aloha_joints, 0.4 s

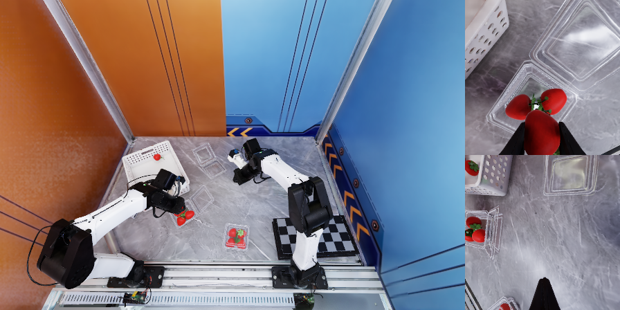R joints 24 107 83 -45 -27 -8, 365 -69 129, 12 54 -83, 62 -70 -36, 0. L joints -23 78 49 -43 8 -7, 250 171 90, 22 -25 -94, -33 -93 16, 34. Camera -132 -66 892, 65 1 -76, 1 -100 -1
[-0.403, 1.366, 0.850, -0.748, 0.133, -0.126, 0.36, 0.412, 1.872, 1.452, -0.785, -0.469, -0.142, 0.00]

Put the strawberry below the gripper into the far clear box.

[-0.414, 1.352, 0.822, -0.665, 0.083, -0.161, 0.32, 0.412, 1.872, 1.452, -0.785, -0.469, -0.142, 0.01]
